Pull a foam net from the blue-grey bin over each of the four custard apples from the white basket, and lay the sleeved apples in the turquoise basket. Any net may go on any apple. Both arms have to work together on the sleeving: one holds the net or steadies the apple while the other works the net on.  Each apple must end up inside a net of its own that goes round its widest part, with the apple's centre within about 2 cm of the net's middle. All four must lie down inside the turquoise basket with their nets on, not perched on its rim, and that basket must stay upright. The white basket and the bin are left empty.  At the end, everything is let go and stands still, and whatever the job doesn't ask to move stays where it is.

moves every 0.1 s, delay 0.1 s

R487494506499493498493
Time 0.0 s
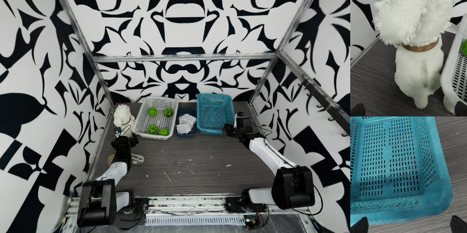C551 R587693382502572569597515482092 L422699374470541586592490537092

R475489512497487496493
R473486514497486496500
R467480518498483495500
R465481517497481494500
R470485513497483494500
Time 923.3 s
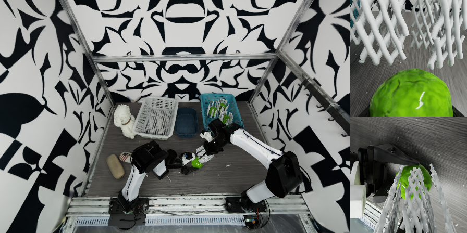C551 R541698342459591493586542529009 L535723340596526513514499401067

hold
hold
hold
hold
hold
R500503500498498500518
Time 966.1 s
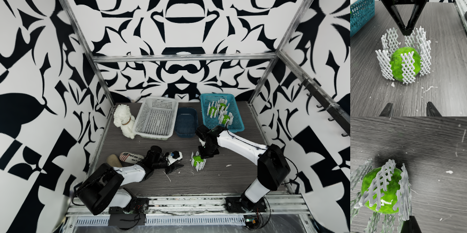C551 R544708342495600500598505520002 L511708334589541519521501402033

R505504498499501497500 L500503497
R505504498499501497500 L500502498
R505504498499501497500
R504503498499500497500
R504502497
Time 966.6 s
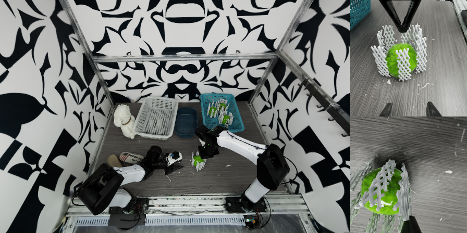C551 R544708342497600499598503519002 L511708333589542517519499402033

R503501497 L501499502
R502501498 L501499502
R501501498
R500501498
R500501498
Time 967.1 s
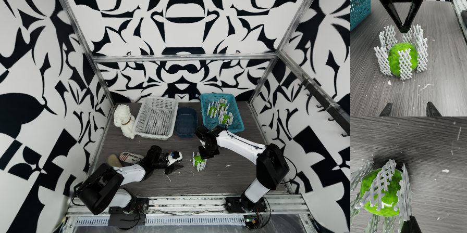C551 R545709342499600499598502519002 L511708333589542517519499402033

hold
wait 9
R501484502
R502469505
R507453515502500501500
R510443527504501502500
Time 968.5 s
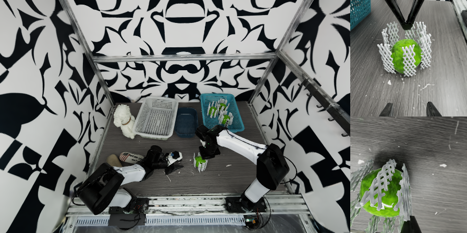C551 R546701343499600499598502519002 L511708333589542517519499402033

R518442536507501503500
R524444539508500503500
R527449540510499503500
R527450542512498503500
R525458542511498502500
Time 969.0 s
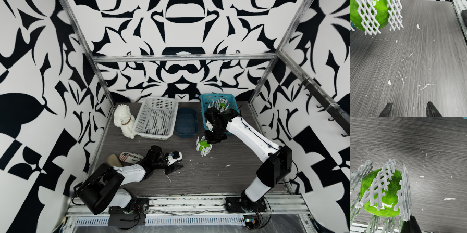C551 R553682357493599510598506517002 L511708333589542517519499402033

R523465541510498500500
R521472539509498500500
R522480541509498499500
R523484543509498499500
R524487546510499499500
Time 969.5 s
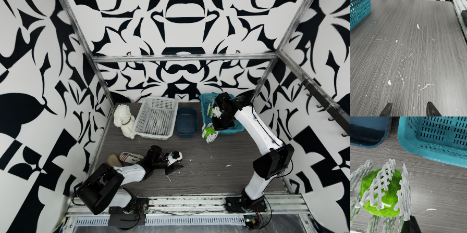C551 R561673371492598518598505517002 L511708333589542517519499402033

R524490548510499499500
R524491549510499499500
R523490551511499499500
R523491552510499499500
R523491552510499499500
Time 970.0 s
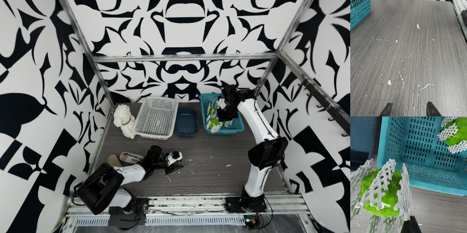C551 R569673387493597524598503517002 L511708333589542517519499402033

R524492551509499499500
R523505543507499498500
R521516537505499498500
R518523531504499498500
R512531527503500499500
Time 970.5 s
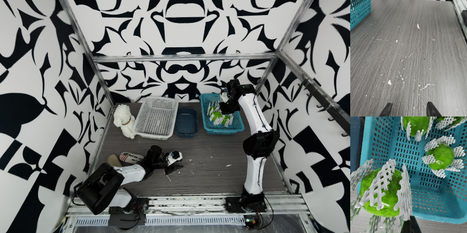C551 R576677401495596527598500518002 L511708333589542517519499402033

R509538522502500499500
R507535518502500500500
R506532518500500500500
R506526519499501500500
R505520518
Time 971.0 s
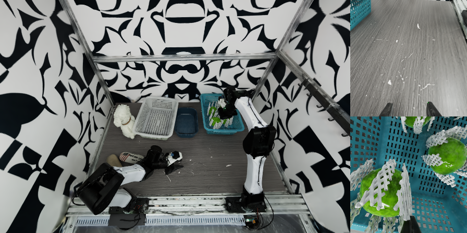C551 R578695403496598518598500519002 L511708333589542517519499402033

R505518515499501500500
R505512513499501500500
R505511511498501500500
R505508510
R506506508
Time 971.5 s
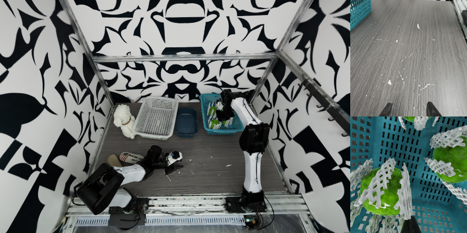C551 R577702404497599512598501518002 L511708333589542517519499402033

R506503508501501500500
R506505507
R505507507
R506509507
R506512506
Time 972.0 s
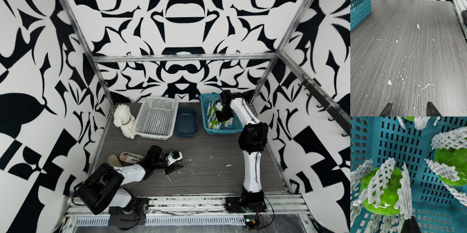C551 R577703405497599512598501518002 L511708333589542517519499402033

R506511506
R506507506
R506504506
R506503505
R506503505
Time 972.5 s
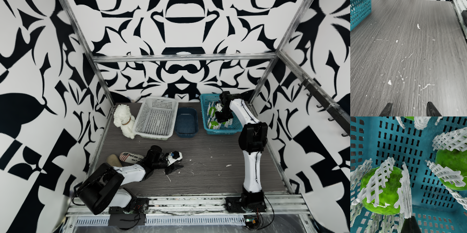C551 R578705405497599512598501518002 L511708333589542517519499402033

R506503505
R505503505
R504502505
R501501504
R500500503
R499498502
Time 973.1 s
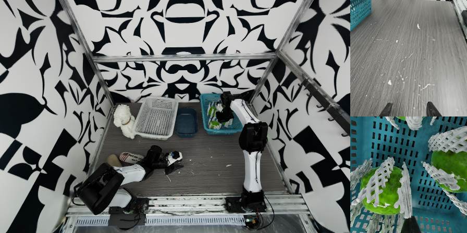C551 R579706406497599512598501517002 L511708333589542517519499402033

R499498501
R499498501
hold
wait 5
R499498500500500500517
R499498500500500500517
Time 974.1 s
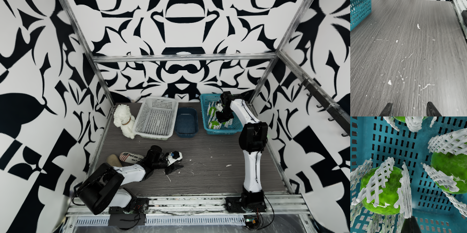C551 R579706406497599513598500517012 L511708333589542517519499402033

R500499500500500500512
hold
R500502498
R500501498
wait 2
R500491497
R500482496
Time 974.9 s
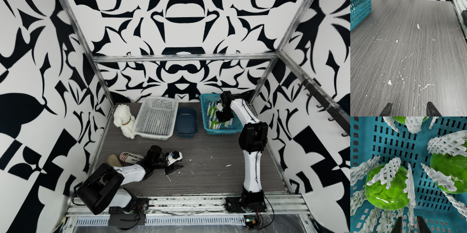C551 R579705406497599513598500517018 L511708333589542517519499402033

R495471498504502501500
R489465500508504501500
R477471503513507502500
R463468507520509502500
R468471508519507502500
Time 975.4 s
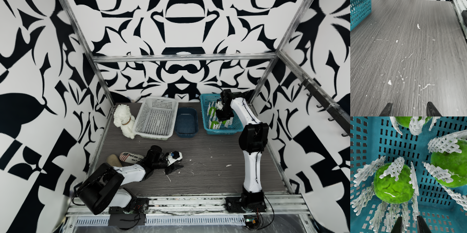C551 R572700404497598519599501514018 L511708333589542517519499402033

R466474516521508502500
R469480522522510502500
R476485518518510502500
R474484517518509502500
R475479518519508502500
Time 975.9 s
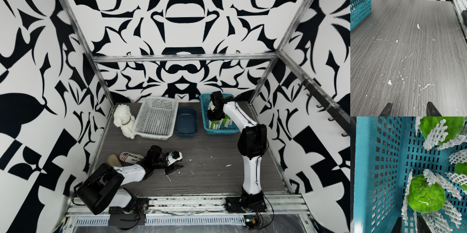C551 R560700408497594533600500508018 L511708333589542517519499402033

R478478517519508502500
R480477515517507502500
R487476513515506502500
R491478512514506502500
R493480510513506502500
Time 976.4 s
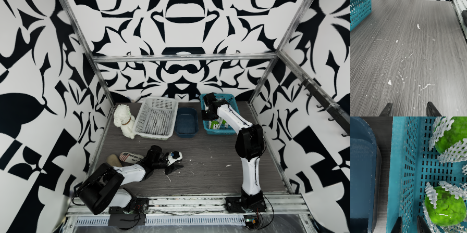C551 R554700411499590543600499503018 L511708333589542517519499402033

R491481509513505502500
R488481508513504503500
R486482508513504503500
R485483508512504503500
R486483507511503503500
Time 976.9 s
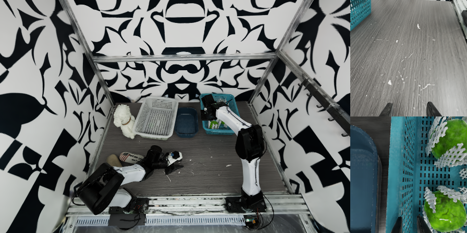C551 R552700412502587550600499499018 L511708333589542517519499402033

R489484505509502503500
R493484504508502503500
R494484503507501503500
R495484502507501503500
R495484502506501503500
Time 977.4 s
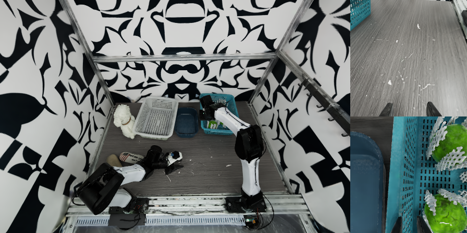C551 R551700413501585552600500498018 L511708333589542517519499402033

R495484502506501502500
R496486503505501502500
R499491503503501501500
R503497502
R504501501
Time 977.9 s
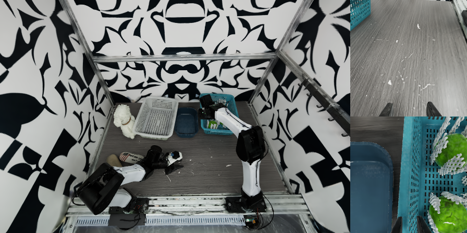C551 R549696413499583556600503498018 L511708333589542517519499402033

R504502501
R504502500
R503502500
R502502500
R501502500
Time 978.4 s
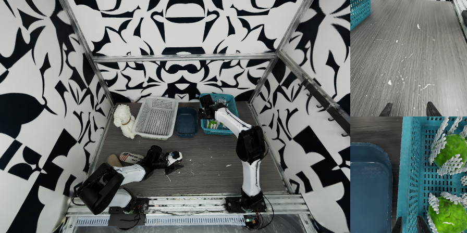C551 R549695413500583556600502497018 L511708333589542517519499402033

R501502499
hold
R500501500499499500519
R500501500499499500519
R499501500500499500511
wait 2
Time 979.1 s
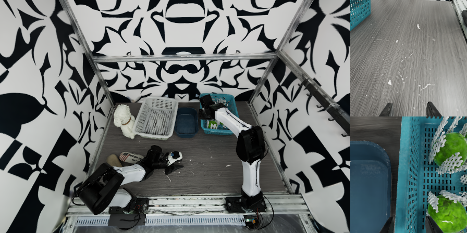C551 R549696413500583556600502497037 L511708333589542517519499402033

hold
R495502502500501500500
R490503503500503500500
R489507506500504500500
R489513508500504500500
R492520506498503499500
R495522506498502499500
R497517508
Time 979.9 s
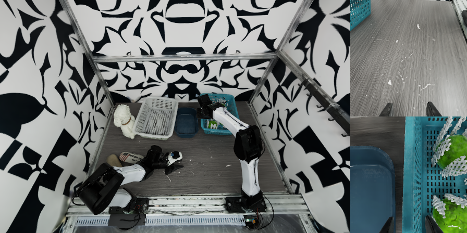C551 R547698415501583555600502495037 L511708333589542517519499402033

R497511507
R497509508
R498510509
R498512510
R499513510
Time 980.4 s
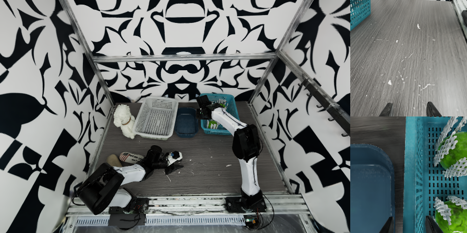C551 R547700416501583556600502495037 L511708333589542517519499402033

R499511508
R498508507
R498506506
R498506505
R499506505
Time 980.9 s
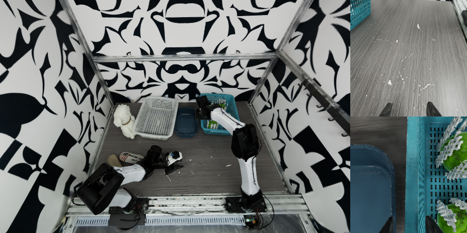C551 R546701417501583556600502495037 L511708333589542517519499402033

R499507504
R499506503
R500504502
hold
R500498501
